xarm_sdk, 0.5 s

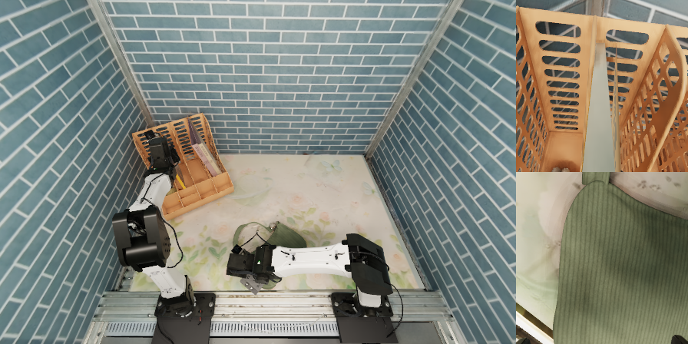R 93 51 74, 24 3 -97, 76 -63 17, 84. L 506 449 261, 83 41 -39, 49 -86 13, 14. Camera -120 61 882, 64 -1 -77, 0 -100 1
right.set_servo_cartesian([93.4, 50.5, 73.7, 170.2, -10.0, 52.4])
right.set_gripper_position(767)
left.set_servo_cartesian([506.1, 448.8, 260.6, 161.4, -65.9, 46.6])
left.set_gripper_position(127)

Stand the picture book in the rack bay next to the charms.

right.set_servo_cartesian([93.8, 50.4, 70.4, 168.7, -9.1, 53.1])
right.set_gripper_position(777)
left.set_servo_cartesian([496.6, 439.9, 242.5, 162.2, -62.1, 45.0])
left.set_gripper_position(0)
